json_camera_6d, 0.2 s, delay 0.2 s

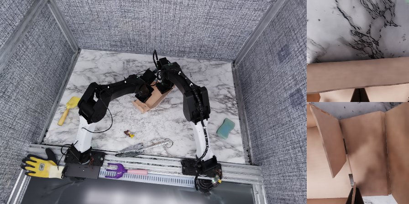R 65 -71 1025, -8 37 93, 82 -51 28, 1. L -36 -32 1020, 18 25 95, 65 -76 7, 0. Camera 915, 2 -46 -89
{"right": {"position": [0.065, -0.071, 1.025], "rotation": [-0.571, -0.779, 0.260, 0.817, -0.507, 0.276], "gripper": 0.001}, "left": {"position": [-0.036, -0.032, 1.020], "rotation": [-0.741, -0.603, 0.297, 0.647, -0.759, 0.073], "gripper": 0.000}}

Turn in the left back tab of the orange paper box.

{"right": {"position": [0.061, -0.056, 1.030], "rotation": [-0.587, -0.717, 0.375, 0.809, -0.512, 0.288], "gripper": 0.000}, "left": {"position": [-0.048, -0.008, 1.035], "rotation": [-0.742, -0.601, 0.296, 0.659, -0.736, 0.158], "gripper": 0.000}}
